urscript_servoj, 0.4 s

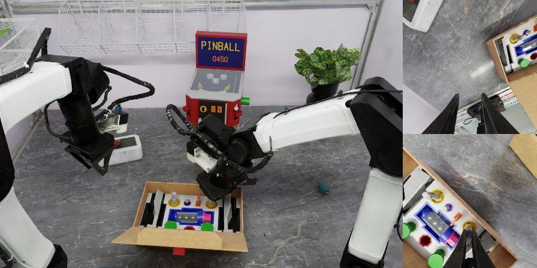R joints 53 93 58 -32 6 14, 237 -24 71, 33 25 -91, 61 -79 0, 11. L joints -14 80 73 -77 1 20, 241 237 166, 7 -4 -100, -58 -82 -1, 36. Camera -357 22 678, 81 -3 -58, -4 -100 0
servoj([0.9295, 1.6146, 1.0129, -0.5532, 0.1126, 0.2385]) # right
rq_move(223) # right
servoj([-0.2522, 1.4031, 1.2790, -1.3515, 0.0253, 0.3517]) # left
rq_move(153) # left

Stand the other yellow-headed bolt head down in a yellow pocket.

servoj([0.9190, 1.6163, 0.9694, -0.5001, 0.1047, 0.2313]) # right
rq_move(255) # right
rq_move(152) # left
